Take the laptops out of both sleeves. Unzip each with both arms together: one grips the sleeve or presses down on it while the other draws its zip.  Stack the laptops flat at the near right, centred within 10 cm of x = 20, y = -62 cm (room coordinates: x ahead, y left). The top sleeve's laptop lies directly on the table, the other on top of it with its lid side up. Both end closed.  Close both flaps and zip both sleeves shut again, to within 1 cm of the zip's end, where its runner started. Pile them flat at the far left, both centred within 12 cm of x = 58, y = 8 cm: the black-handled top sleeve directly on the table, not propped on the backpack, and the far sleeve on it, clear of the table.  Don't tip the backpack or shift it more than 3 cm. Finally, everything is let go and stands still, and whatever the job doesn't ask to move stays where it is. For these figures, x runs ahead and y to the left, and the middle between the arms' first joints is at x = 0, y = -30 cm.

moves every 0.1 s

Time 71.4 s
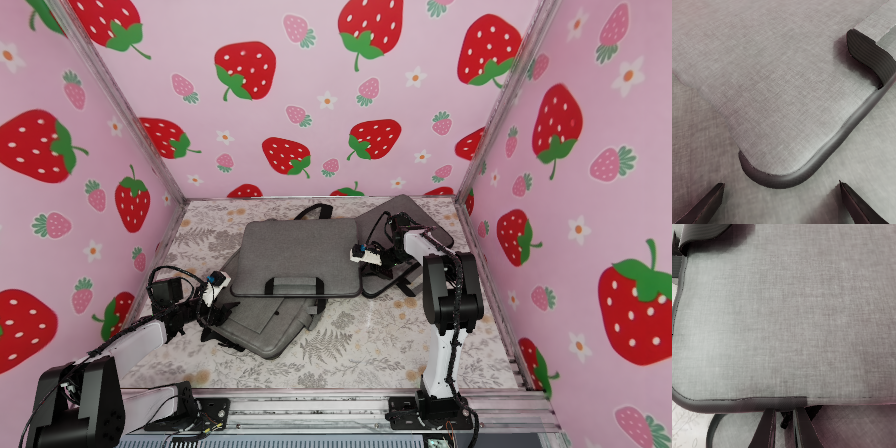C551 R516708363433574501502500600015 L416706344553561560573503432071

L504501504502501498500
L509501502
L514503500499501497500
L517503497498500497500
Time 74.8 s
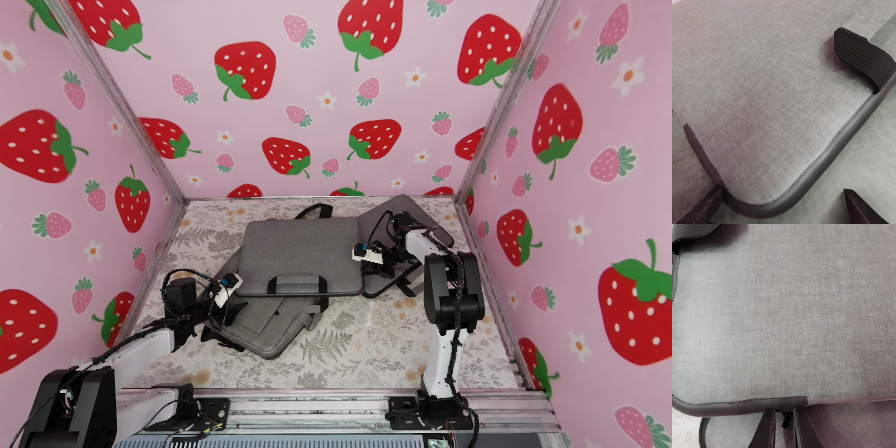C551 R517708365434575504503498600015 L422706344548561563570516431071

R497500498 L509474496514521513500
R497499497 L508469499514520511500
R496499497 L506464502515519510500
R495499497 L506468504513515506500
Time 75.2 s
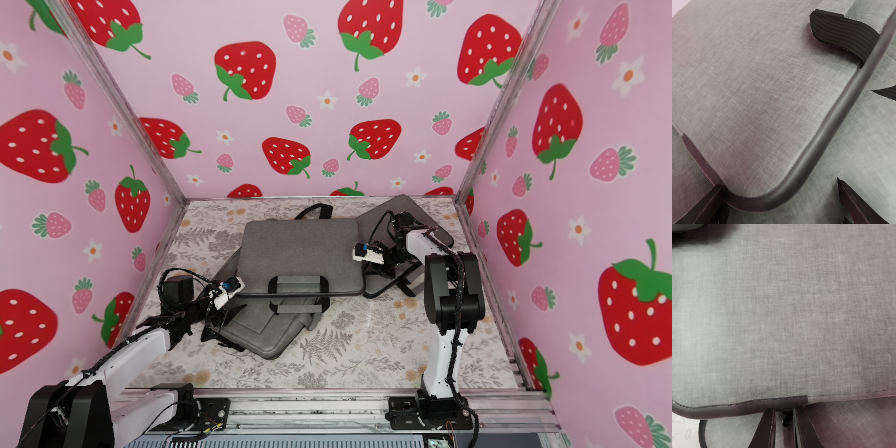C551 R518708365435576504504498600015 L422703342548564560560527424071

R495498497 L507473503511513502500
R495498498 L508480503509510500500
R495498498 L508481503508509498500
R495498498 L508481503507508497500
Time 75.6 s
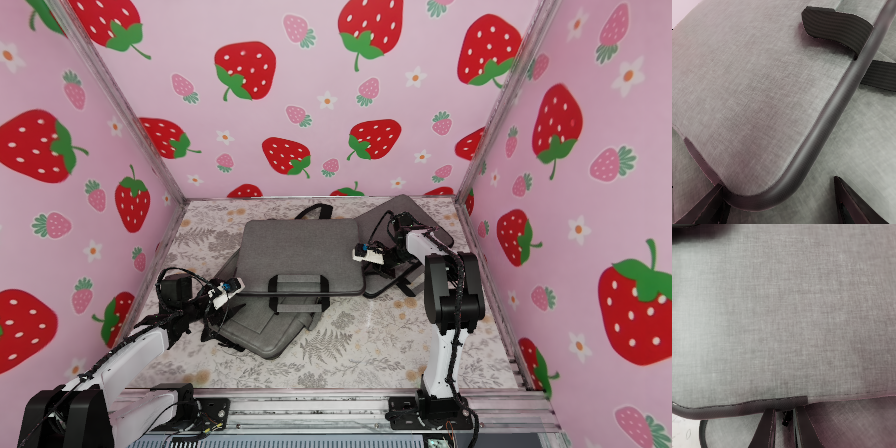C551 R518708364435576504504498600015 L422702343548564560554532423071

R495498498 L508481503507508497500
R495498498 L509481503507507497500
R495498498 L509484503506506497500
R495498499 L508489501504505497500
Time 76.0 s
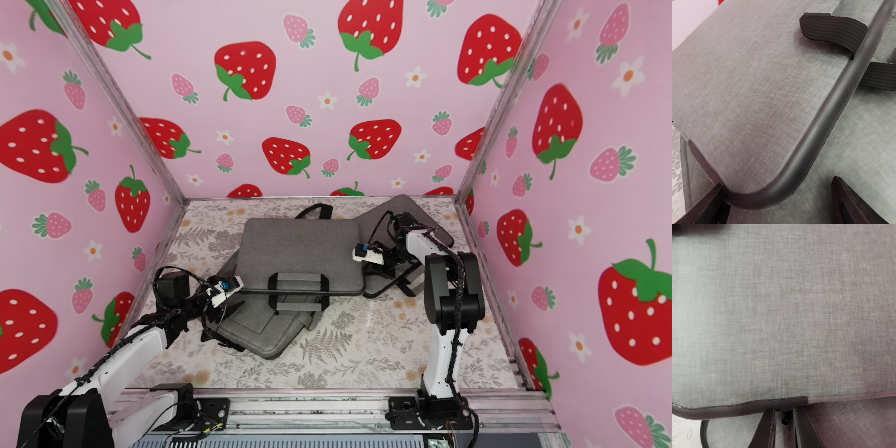C551 R518708364435576503504499600015 L422698344549562562552536423071

R495498499 L508493500502504497500
R495498499 L508494500502504497500
R495498499 L508494500502504496500
R495498499 L508494500502504496500
R495498499 L507494500502504497500
R495498499 L507494500502504497500
R495498499 L507494500502504497500
R495498499 L507494500502504497500
R495498499 L507494500502504497500
R495498499 L507494500502504497500
R495498499 L508501500497499492500
R495498499 L509507500493495487500
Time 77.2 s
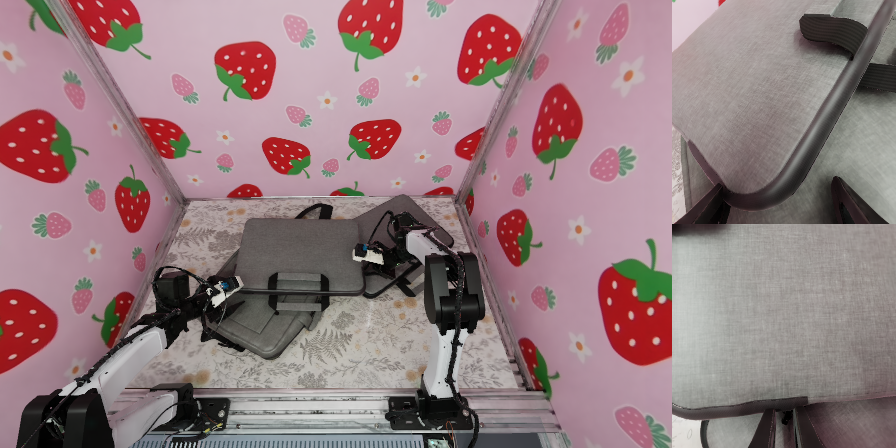C551 R518708364435576503504499600015 L422698344549561562554535423071

R495498499 L510514500489490482500
R496498499 L511521499486488480500
R496498500 L511526496484487479500
R496498501 L512527495483486478500
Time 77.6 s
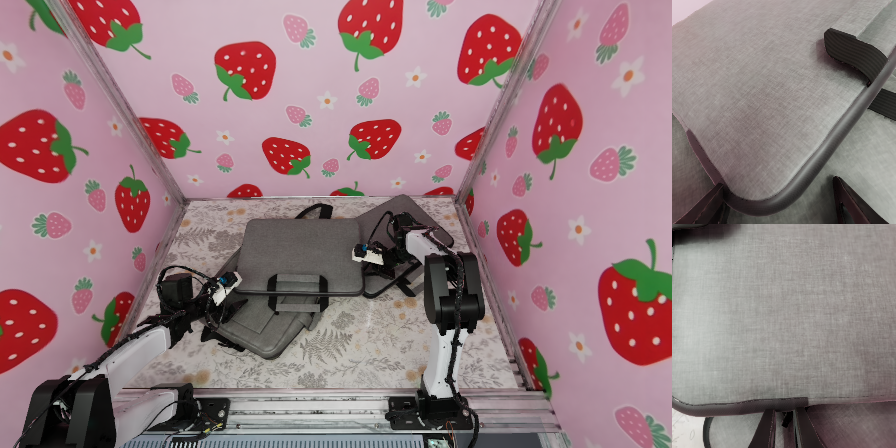C551 R518708364435576502503500600015 L423703345550560562568518429071

R496498501 L505519496488490483500
R496498501 L498511498492495488500
R496498501 L493504499496498492500
R496498501 L488503500497499495500
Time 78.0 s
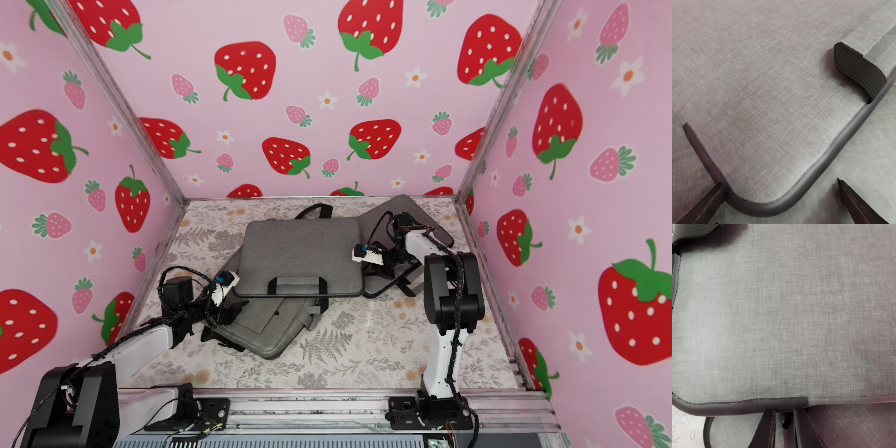C551 R517708364435576502503500600015 L422705344554558561572505431071

R497498501 L489502501498498498500
R499498502 L492502501498498500500
R501499503 L499504499497497501500
R501499503 L503505499497497501500
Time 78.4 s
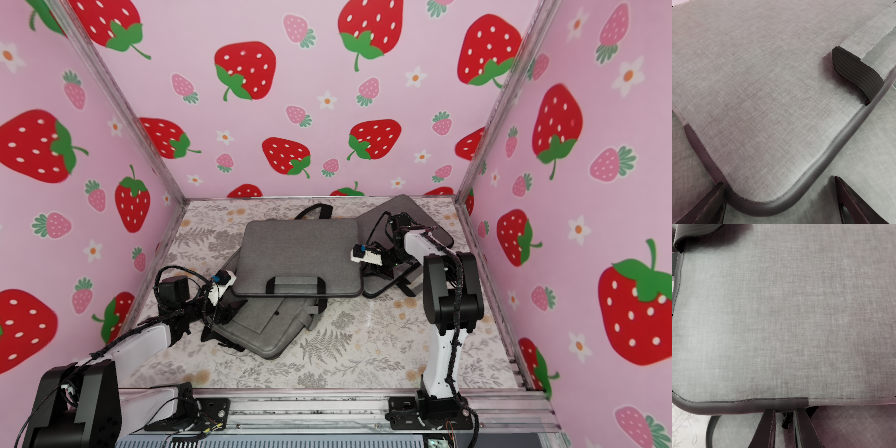C551 R516708363434575501502500600015 L422705345555557560572504430071

R501499503 L505505498497497501500
R501499503 L507505498497497500500
R501499503 L510504497498498500500
R501499503 L512504497
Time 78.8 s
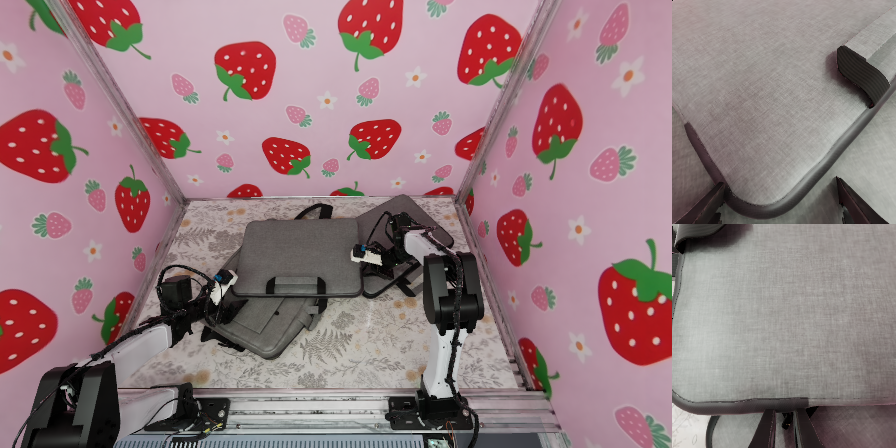C551 R517708363434575502502500600015 L422705345552559561574504433071

R501499503 L514503496
R500499503 L514503495
R500499502 L513502495
R499499502 L512501496500502497500
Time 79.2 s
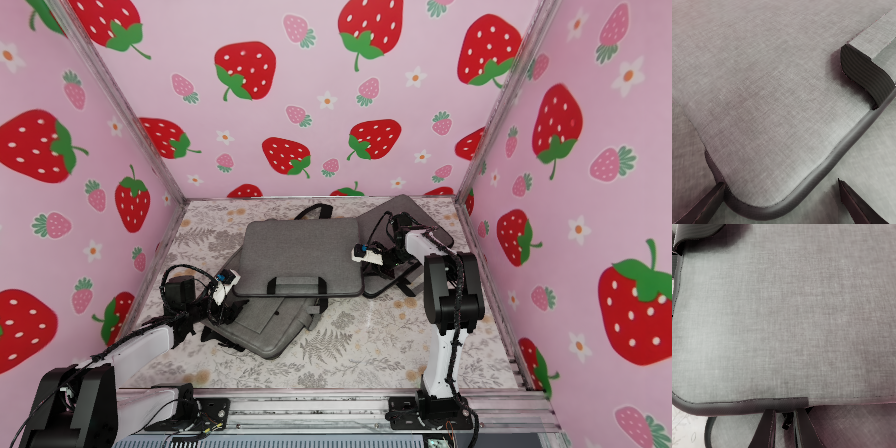C551 R517708363434575502503500600015 L423706345550561562575504434071

R499499502 L512501496501502497500
R498499502 L512501496501503497500
R499499502 L512501496501503497500
R499499502 L512500495501503497500
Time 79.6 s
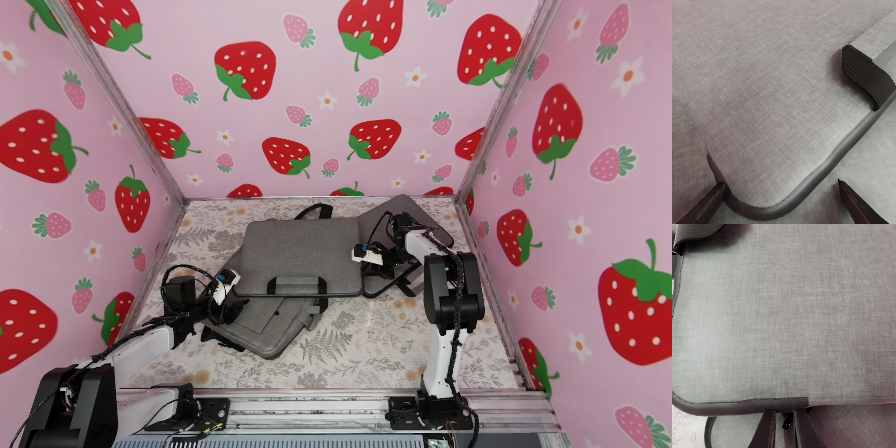C551 R517708363434575502503500600015 L423706345550561562576504435071

R499499502 L512500495501503497500
R499499502 L512500495501503497500
R498499502 L511501496501504497500
R499499502 L511501496501504498500
R499499502 L512501496501504498500
R498499502 L511501496501504497500
R498499502 L511501496501504497500
R499499502 L510494495505508502500
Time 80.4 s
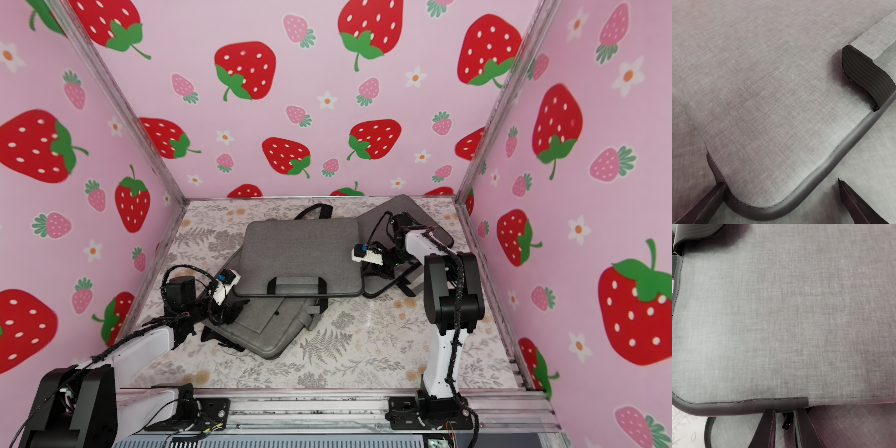C551 R517708364434575502503500600015 L423706345550561562576504435071

R499499502 L509487495509513507500
R498499502 L508481495513517512500
R498499501 L507476497515520514500
R497499501 L505474498516521515500
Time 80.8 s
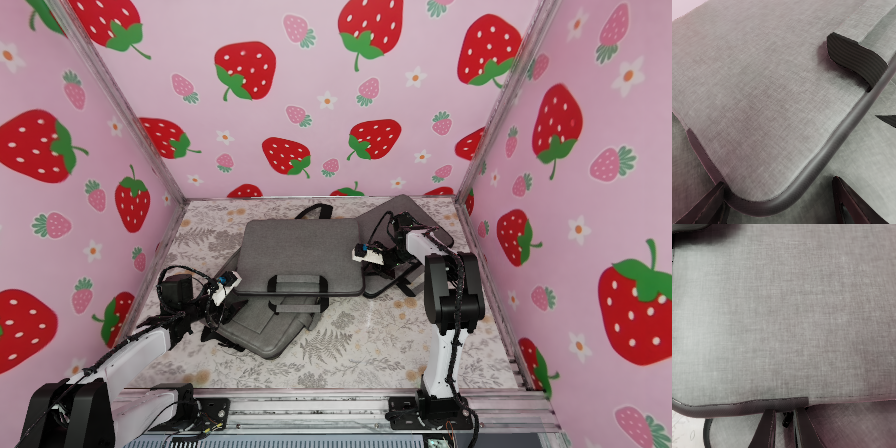C551 R518708364434575503503500600015 L423701345550560563566520428071

R497499500 L505476497516521516500
R497499500 L506486494510516511500
R497499501 L507496492505511506500
R497499501 L507502492500508502500
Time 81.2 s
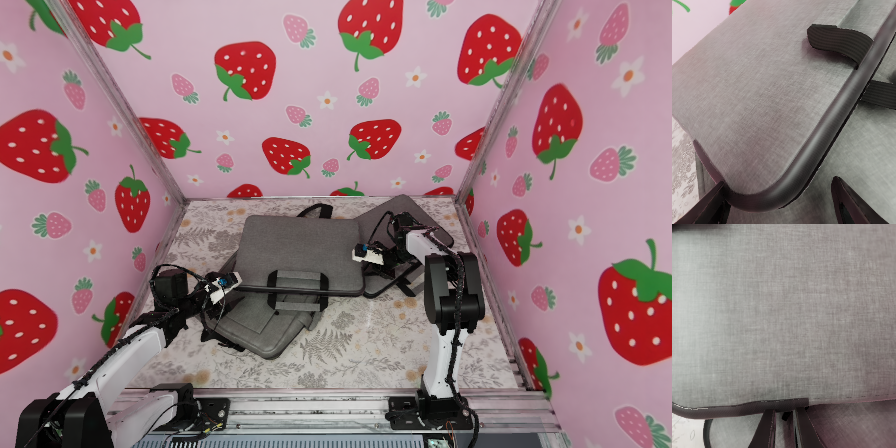C551 R518708364434575503503500600015 L422695345550558564554537424071

R496499501 L507504493499506499500
R496498500 L507503494498505498500
R496499500 L507503494498504498500
R496499500 L507503494498504498500
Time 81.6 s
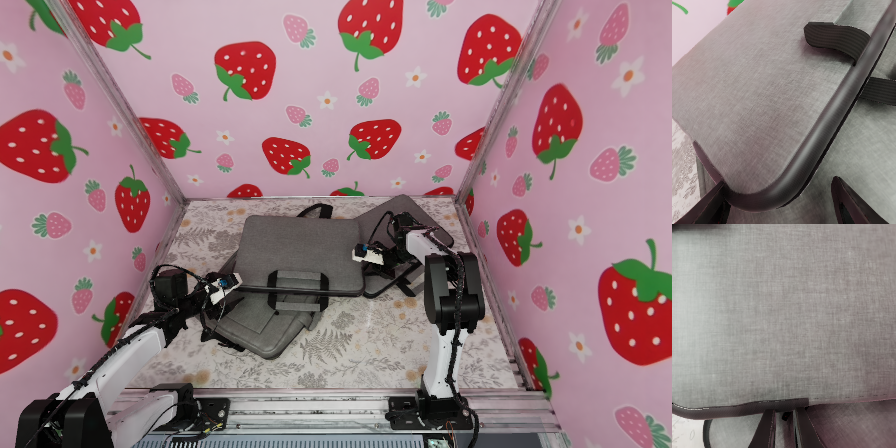C551 R518708364434575503503499600015 L422695345550559564552538424071

R496499500 L507503494498504498500
R496498500 L507503494498504498500
R496498500 L507503494498504497500
R496498500 L507503494498504497500
R496498500 L507503494498504497500
R496498501 L507503494498504497500
R496498500 L508510494493499492500
R496498500 L509517494489495487500
R496498500 L510524495485490483500
R496498500 L510530494482488480500
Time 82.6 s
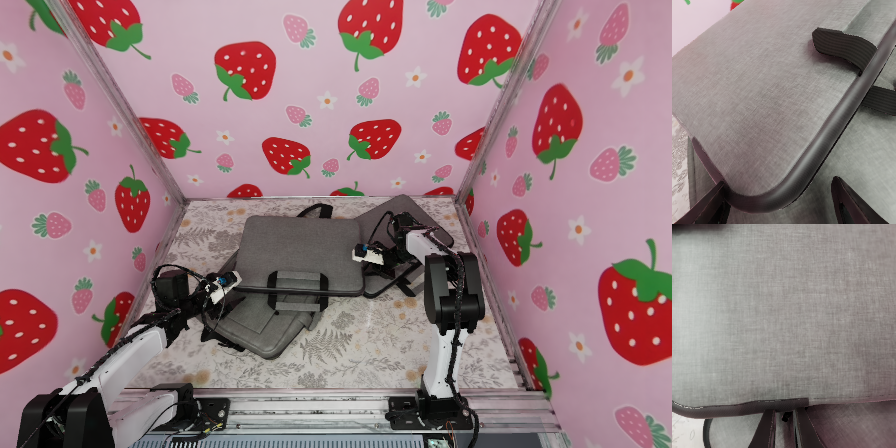C551 R518708364434575503503500600015 L422697345550558564560530426071

R496498500 L510532494481487479500
R496499500 L511530494482486479500
R496498500 L506520496487490484500
R496499500 L500511497492494489500
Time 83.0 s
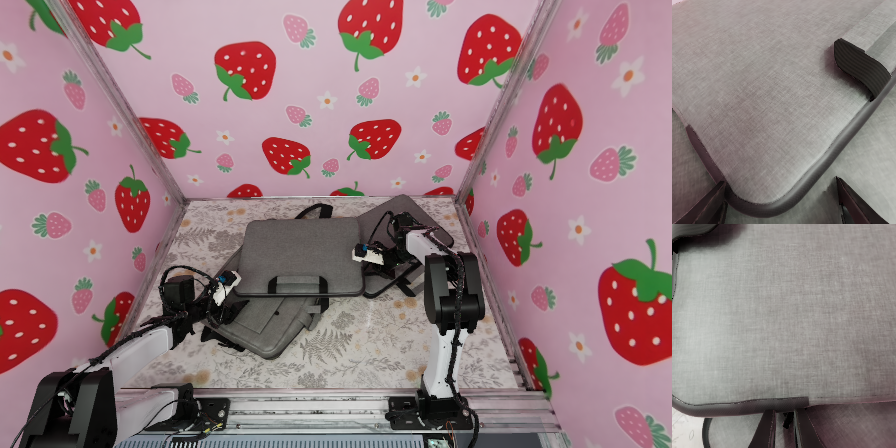C551 R518708364434575503503499600015 L423705345551560562572509431071

R498499501 L495505499496498493500
R499499501 L491504499497499494500
R500499501 L489505500497498497500
R501501504 L490505501498498499500
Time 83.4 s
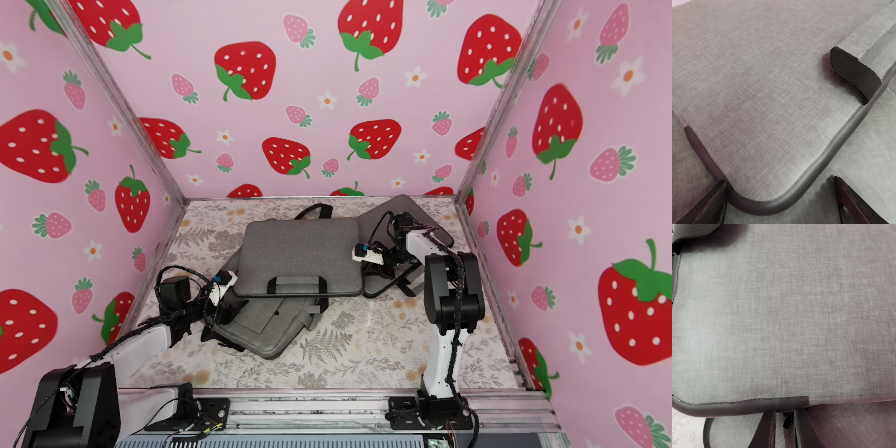C551 R517708364433574503503499600015 L422704344556557560571503430071

R502504506 L491506502498497501500
R503504507 L492507502497496501500
R502505508 L492507502497496502500
R500506510 L492507502497496502500
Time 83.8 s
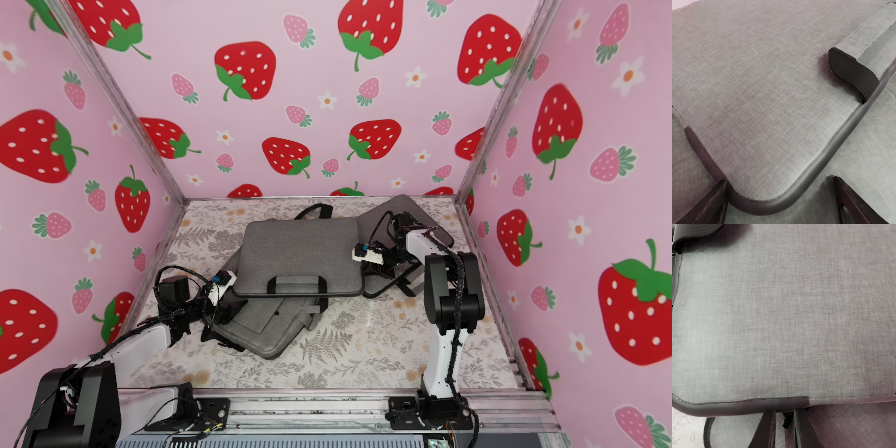C551 R517708364433574502503499600015 L422704344557557560571503429071

R499506509 L492507502497495502500
R498506510 L493506501497496501500
R499506510 L493505501498496501500
R499506510 L494505501498496501500
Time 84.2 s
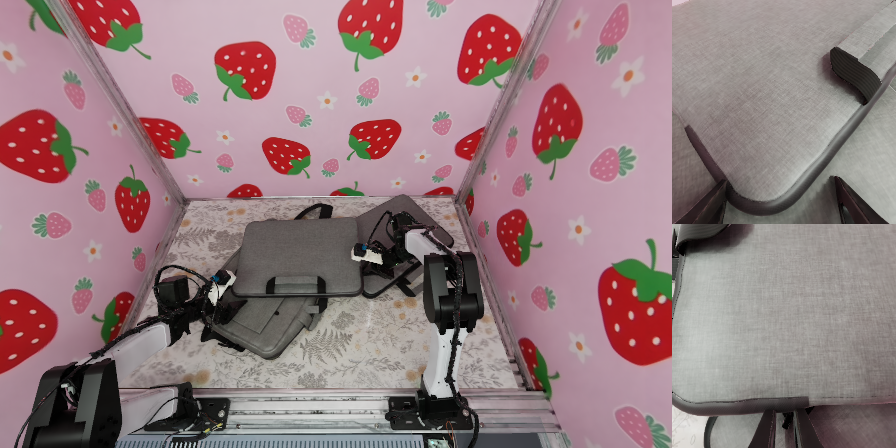C551 R516708364433574501502500600015 L422705344556557560571503430071

R501506510 L495504501498497501500
R501506510 L496504500498497501500
R501506510 L496504500499497502500
R501505510 L497503500499497502500
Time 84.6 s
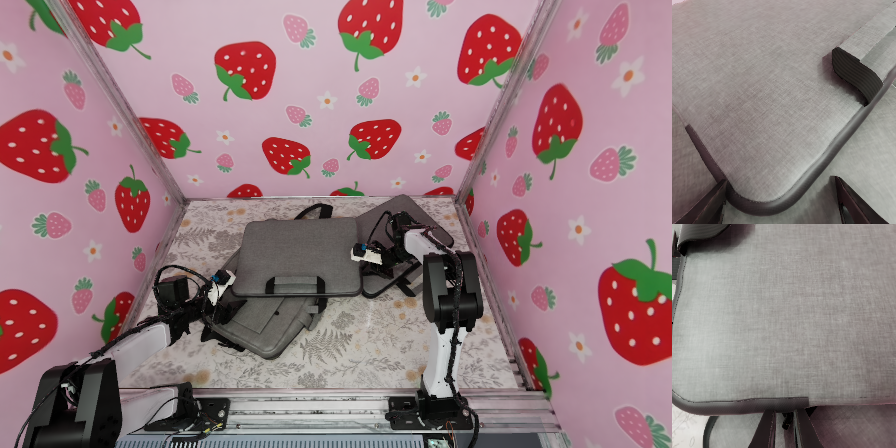C551 R516708364432574501501500600015 L421705345555558560572503431071

R502505509 L497503500
R504504507 L499502499
R504503506 L499502499
R504502505 L500502499
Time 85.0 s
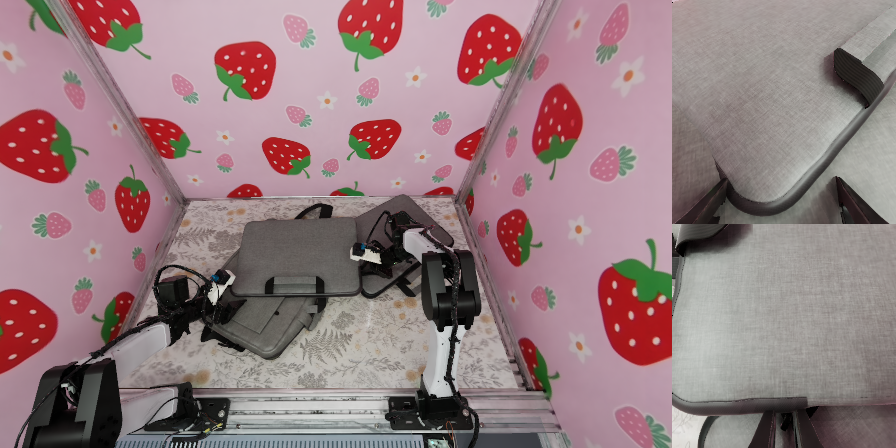C551 R515709364432573500502501600015 L421705345554558560573503432071

R504502505 L500502499
R504502505 L500502499
R504502505
R504502504
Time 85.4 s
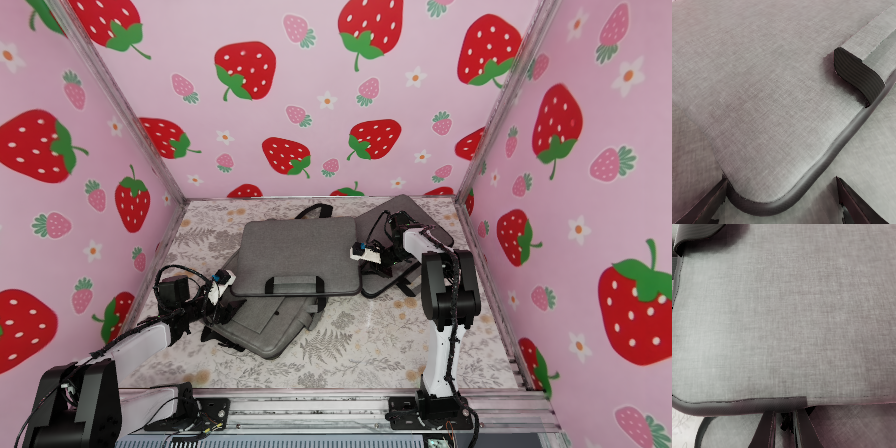C551 R515709365432573501502501600015 L421705345554559561573503432071

R504502503
R504502501
R504501501
R504502500
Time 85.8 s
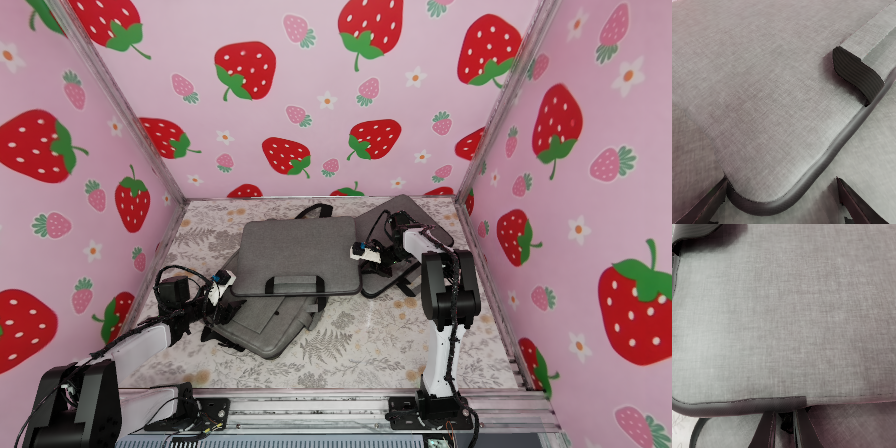C551 R515709366432574502502499600015 L421705345554558561573504432071

R504501499
R503501499
R503501499
R503501499
R503501499
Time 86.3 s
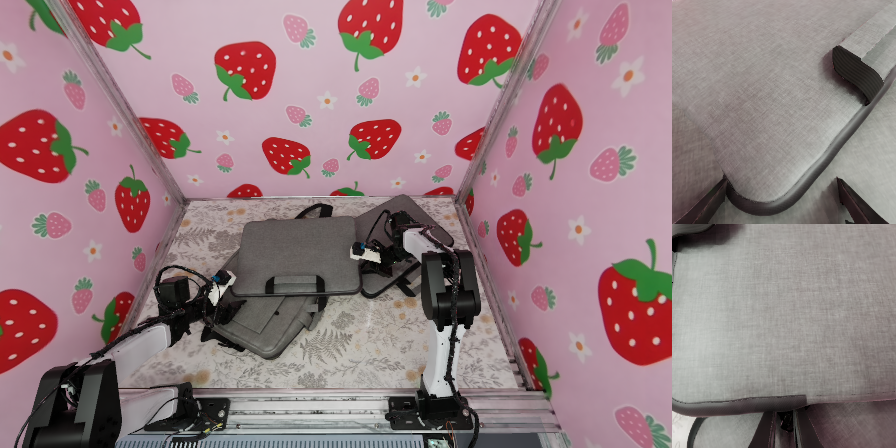C551 R516709366433574502502499600015 L421705345554559561573504432071

R502500498
R501500498
hold
L504501499
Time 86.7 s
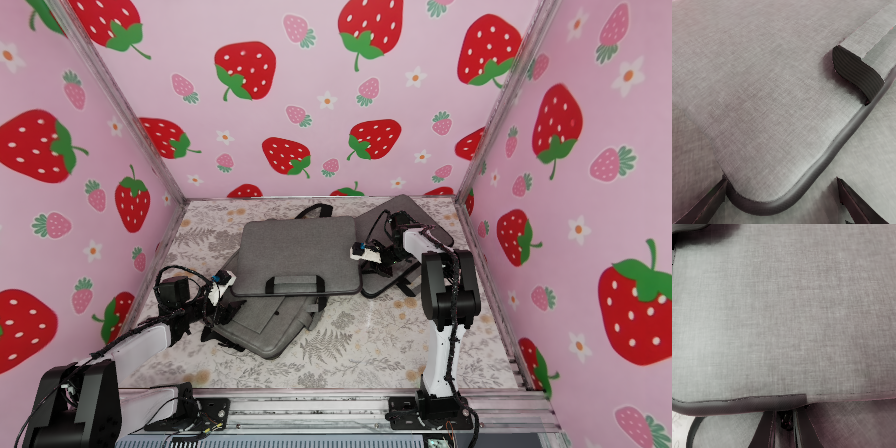C551 R516709366434575502502499600015 L421705345554559561573504432071

L510501497
L515501496
L519501495
R499499498 L516501495499502498500
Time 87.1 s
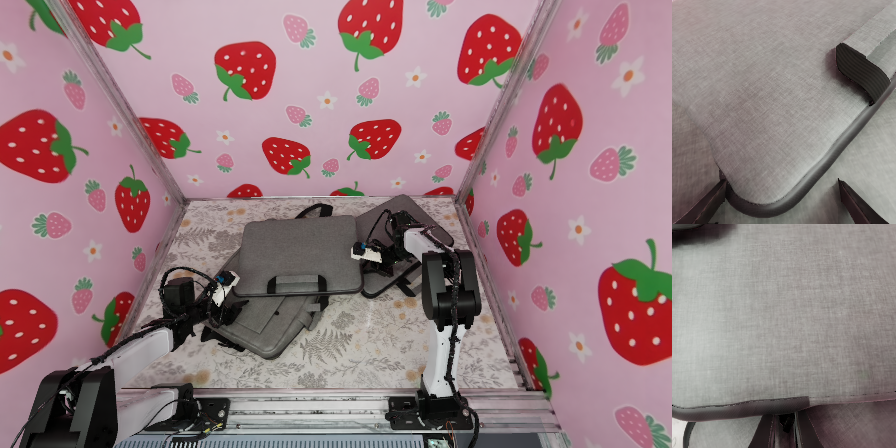C551 R517709367434575503503498600015 L423706345550559563575506435071

R498499497 L513500495499504497500
R497498497 L512499495498505496500
R496498497 L511496494501507499500
R496498497 L510493494503510502500
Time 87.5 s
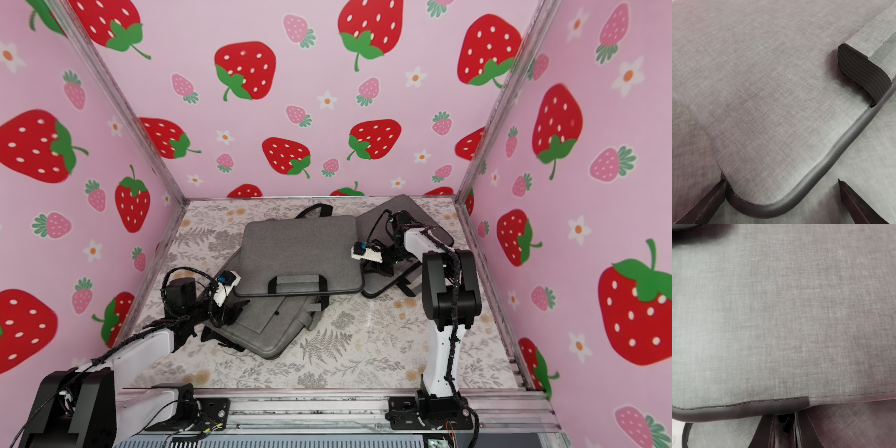C551 R517710367435576504503498600015 L423706344549560563576506435071

R497498497 L510489494505512504500
R497498497 L509486495507514506500
R496498497 L509483498508514507500
R496498497 L508480500510515507500
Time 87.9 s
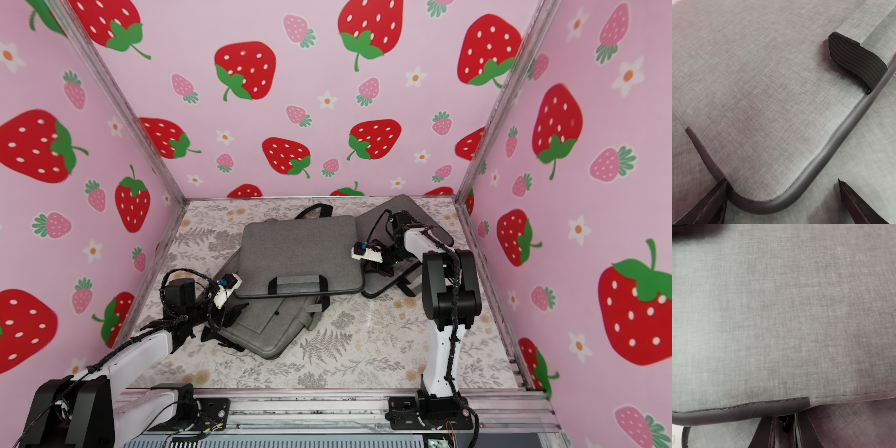C551 R517710367435576504503498600015 L423705343549562562571513431071

R497498497 L508481501509513505500
R497498497 L509483501507511502500
R497498497 L510485502506509500500
R497498497 L510486502505509499500
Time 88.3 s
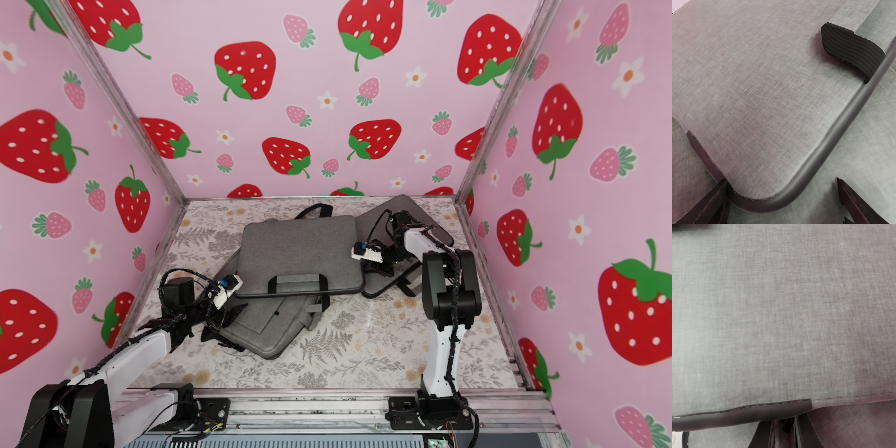C551 R517710367435576504503498600015 L423704342548562561568518429071

R497499497 L510486502505508498500
R497499497 L510485503505508498500
R497499497 L510486503505507497500
R497499497 L510487503505507497500
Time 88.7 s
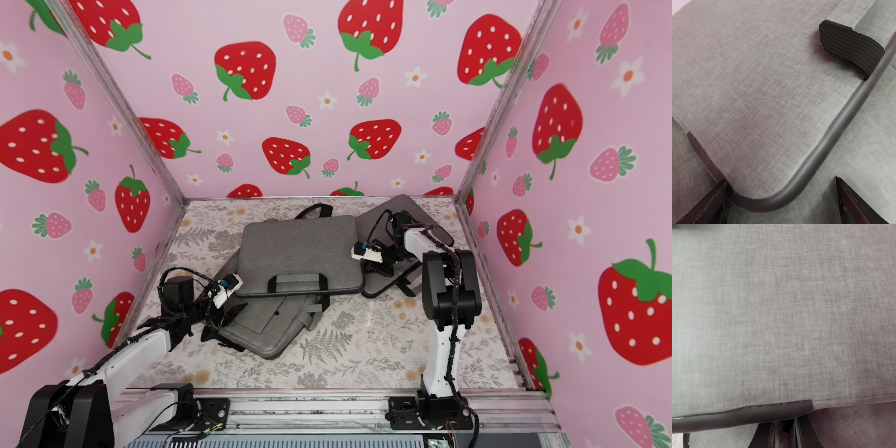C551 R517710367435576503503498600015 L422704343548563561567519428071

R497499498 L510488502505506496500
R497498498 L510490501504506496500
R497499499 L510491500503506496500
R497499499 L510491500503505496500
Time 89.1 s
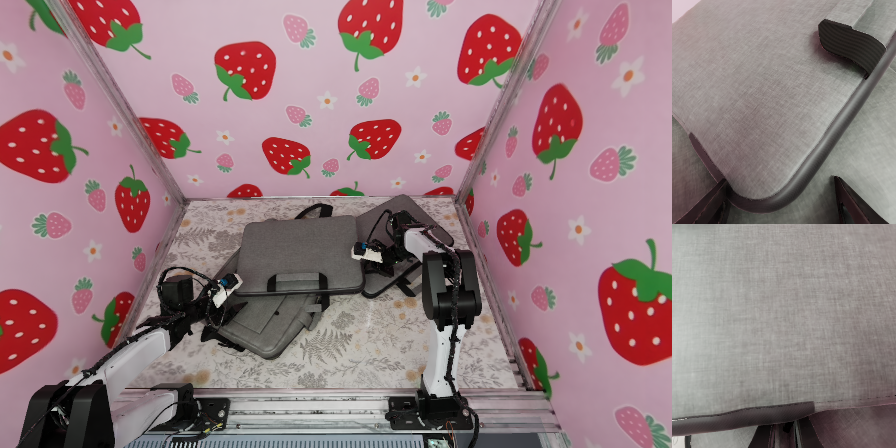C551 R517710366435576503503499600015 L422703343548562562566521428071

R497498499 L510492499503505496500
R497499499 L511493499502505496500
R498499499 L511493499502505496500
R498499499 L510494499502505496500
R498499499 L510494499502505496500
R498499499 L510494499502505496500
R498499499 L510494499502505496500
R498499499 L510494499502505496500
R498499499 L510494499502505496500
R498499499 L510494499502505496500
R498499499 L510494499502505496500
R498499499 L509489498505509499500
R498499499 L508484498508512503500
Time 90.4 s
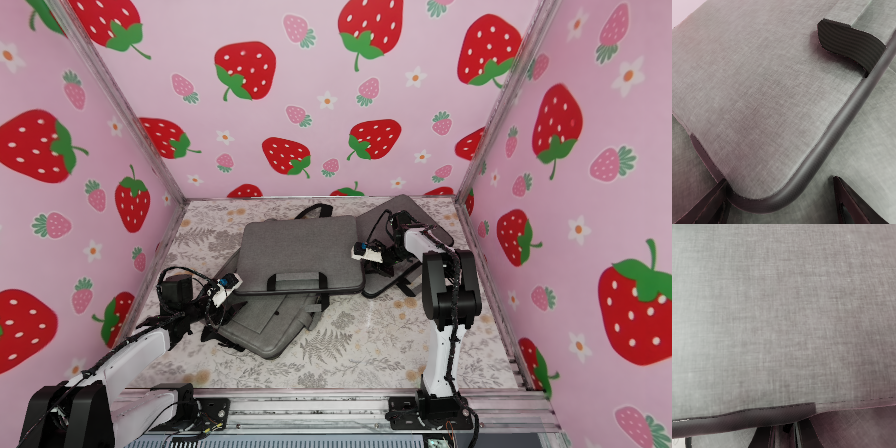C551 R517709366435576503503499600015 L422702344548562562565523427071

R498499500 L508479497511515506500
R498499500 L508479495511517508500
L511487495507506506500
L514496495503495502500
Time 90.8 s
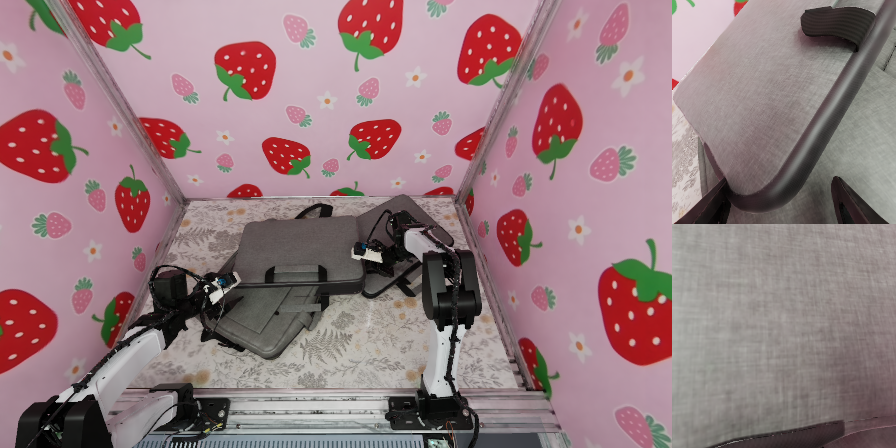C551 R517709366434575503503499600015 L421695345548558566557536426071

R498499500 L514504495500486500500
R498499500 L513510497498480498500
R496499500 L511513499497477497500
R496499499 L509513501497475496500
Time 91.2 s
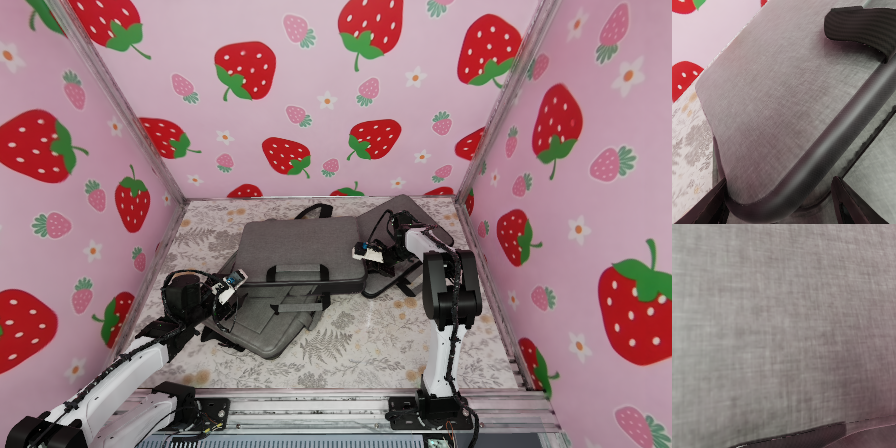C551 R518709366435576503503499600015 L424693346530557576569542441071

R496499499 L508512502498474495500
R496499499 L508510502499474494500
R503497499 L506509505499473494500
R511495500 L505507507500473494500
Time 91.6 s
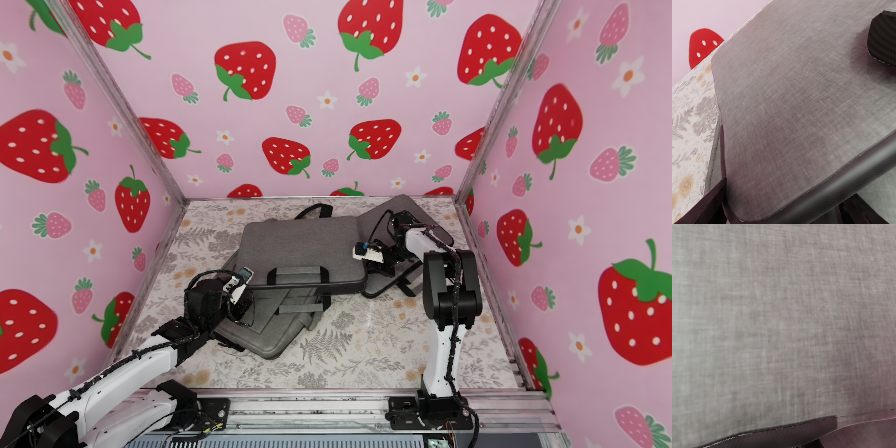C551 R518709366434575503503499600015 L425696346510559580581541459071

R524490500498503502500 L502495513504479494500
R534487500497507502500 L498481519508485494500
R539486502497510501500 L494474522510489495500
R538492506499509496500 L487480518509488497500
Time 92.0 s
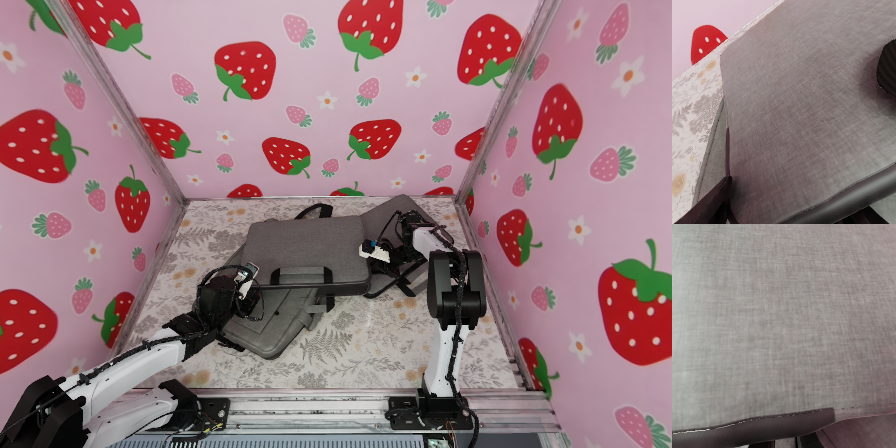C551 R521706364427569501506505600015 L429694348510558581584538463071

R540493508501509493500 L482484517508488498500
R542494509502509490500 L479485516507487500500
R544495510502509489500 L478484517506487500500
R544496511503509488500 L477484517506486500500
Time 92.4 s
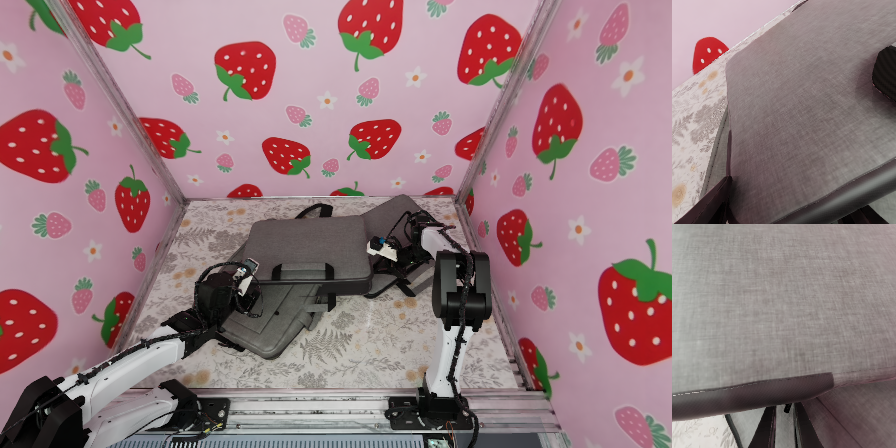C551 R525704364425566502511510599015 L430691350513555582585537462071

R542498511503508488500 L476487515506486501500
R539499511504507488500 L474492513505486502500
R538499511504507488500 L474493513504485502500
R538499511504506487500 L473492513505485502500
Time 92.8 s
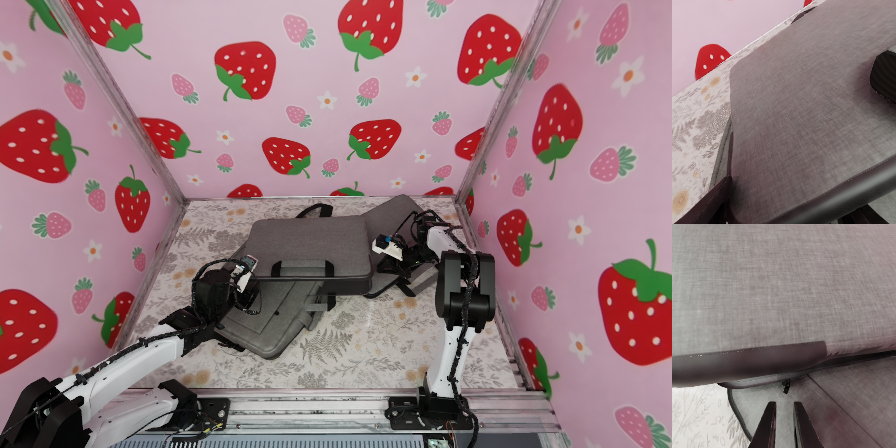C551 R529702364424565503515512598015 L430689352514554583585536462071

R539499512504506487500 L473492513505485503500
R537500512505506487500 L473494512504485503500
R535502510505505487500 L473494512504484503500
R532504509505504487500 L473495511504484503500
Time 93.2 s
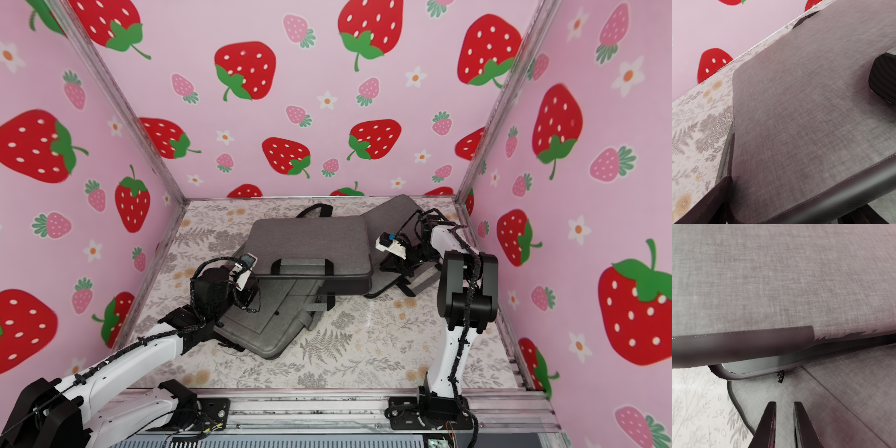C551 R531701364424565505517513598015 L430687353514553584585537462071

R530504509505504487500 L473497510503484503500
R530504509505504487500 L473498509503484503500
R530504509505504486500 L473498509503484503500
R528506508504503487500 L475498508503485502500
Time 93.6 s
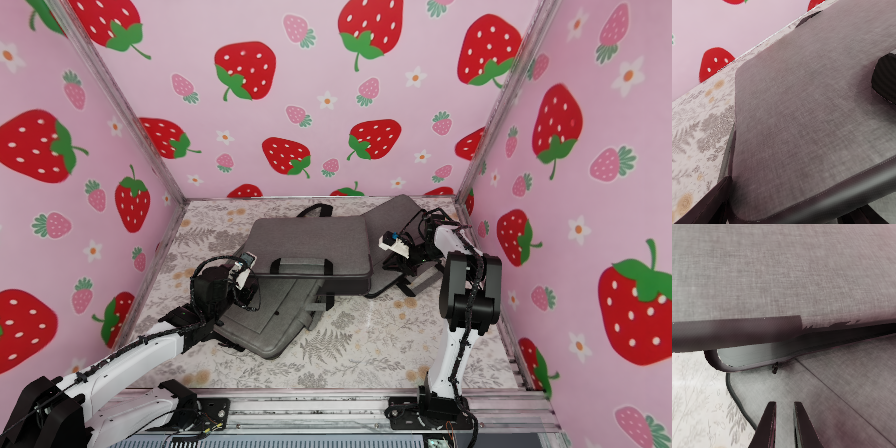C551 R534700365425566508520511597015 L429687354513553584586537464071

R522508507503501487500 L477497506503486502500
R515510505502500489500 L480498504502488503500
R511510502500500490500 L483499503502490504500
R508510500499500493500 L486500502501492504500
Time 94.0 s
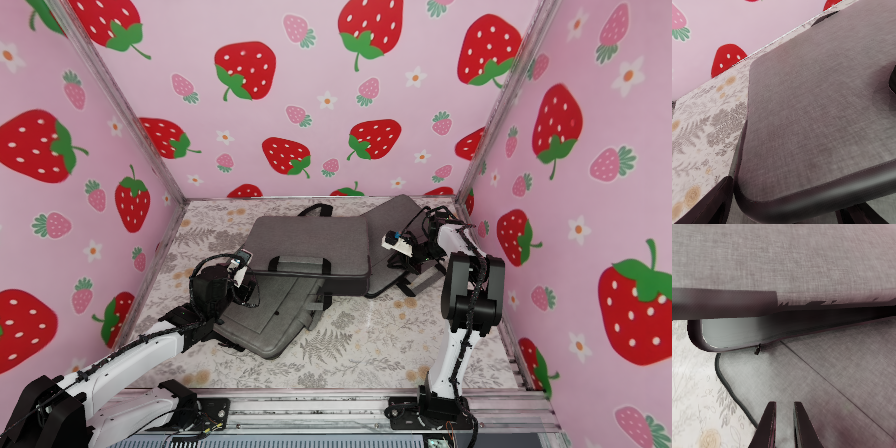C551 R537701367430571511521506598015 L426686355507551586588537471071

R506507499499500495500 L489501501501494503500
R503504500499500497500 L493501500500496502500
R501503500 L496501499
L499502499
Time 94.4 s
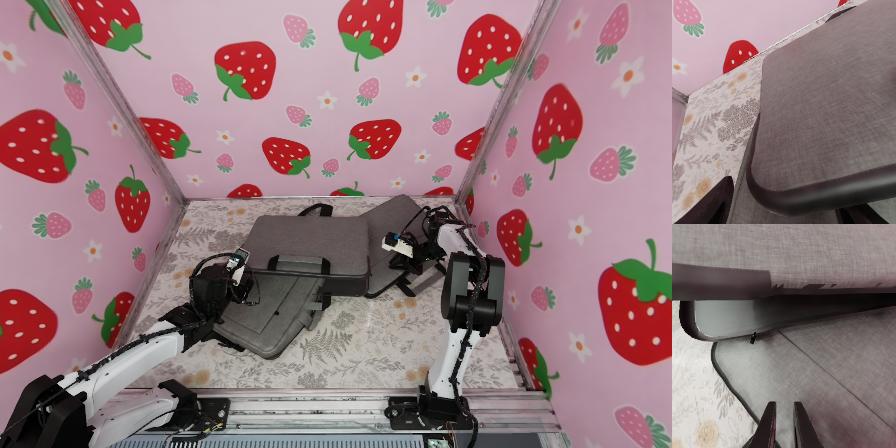C551 R539702366433574510521506598015 L424686355502550587589539476071

L500502499
L501502498
L501502498
L501502499
L501502499
L501502499
L501502499
L501502499
L501502499
R499499499497508502500 L504500506499503500500
R498497499495515503500 L507498514499505500500
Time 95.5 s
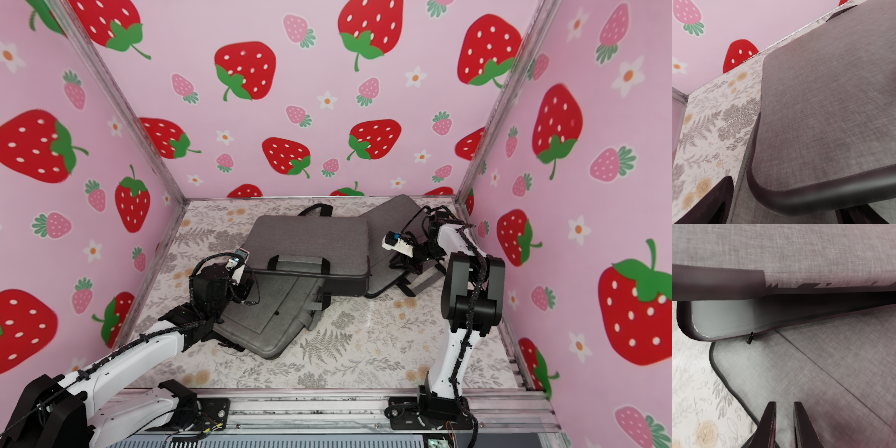C551 R539702367433574511524507597015 L424686356502551586589539475071

R496496497493522504500 L509493520500507500500
R496491497493525504500 L511488523502509500500
R496487501494526504500 L514475524505509500500
R497488503494527504500 L517465525507508499500
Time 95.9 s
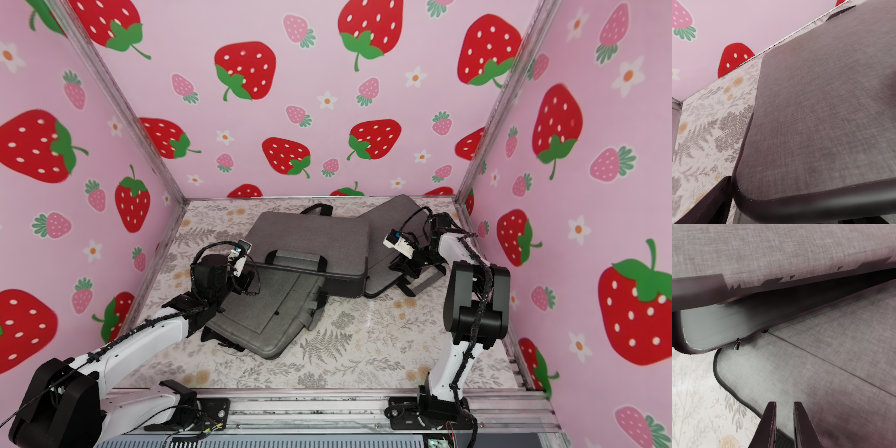C551 R538701366435573521546516587015 L425684363505552585588539471071

R496491502494527504500 L518455523508506499500
R496494501493527504500 L515452520508505499500
R498495503495520502500 L512467513506504500500
R500495505496521502500 L510471514505504501500
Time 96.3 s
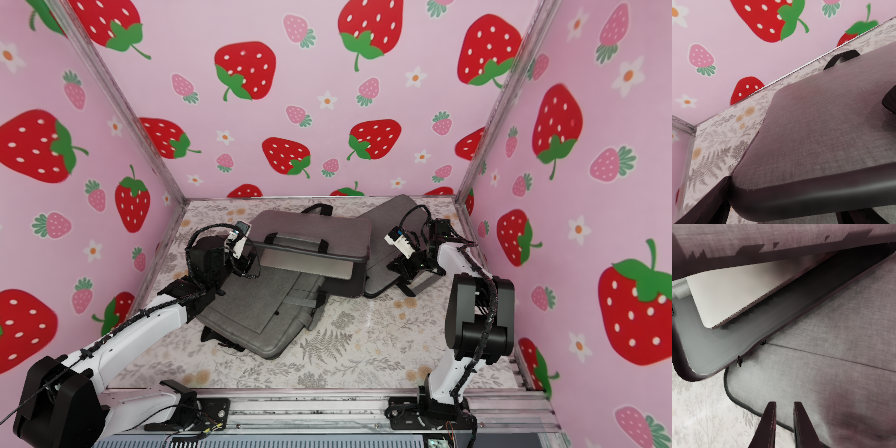C551 R537699365437572530564525573015 L427670369507544589588539473071

R500495503495522501500 L509473516504503501500
R499497500496518501500 L508476515503503501500
R499494502497519501500 L508472518505504500500
R501495503497521501500 L507471521505504501500
